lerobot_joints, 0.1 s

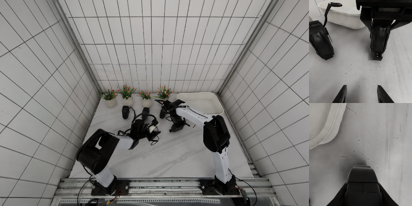R joints 34 126 105 -75 19 103, 362 -123 65, 11 -34 -93, -93 -38 3, 43. L joints -28 100 34 35 26 15, 324 39 56, 45 -76 -46, -86 -51 0, 43. Camera -53 61 796, 65 0 -76, 0 -100 0
{"right_j1.pos": 34.4, "right_j2.pos": 125.7, "right_j3.pos": 104.7, "right_j4.pos": -75.1, "right_j5.pos": 19.5, "right_j6.pos": 103.5, "right_grip.pos": 47, "left_j1.pos": -28.2, "left_j2.pos": 100.1, "left_j3.pos": 34.1, "left_j4.pos": 34.7, "left_j5.pos": 26.0, "left_j6.pos": 15.2, "left_grip.pos": 46}

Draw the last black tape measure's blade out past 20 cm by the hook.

{"right_j1.pos": 34.4, "right_j2.pos": 126.2, "right_j3.pos": 102.5, "right_j4.pos": -71.6, "right_j5.pos": 19.4, "right_j6.pos": 103.3, "right_grip.pos": 32, "left_j1.pos": -32.3, "left_j2.pos": 110.8, "left_j3.pos": 39.8, "left_j4.pos": 38.1, "left_j5.pos": 29.6, "left_j6.pos": 17.2, "left_grip.pos": 45}
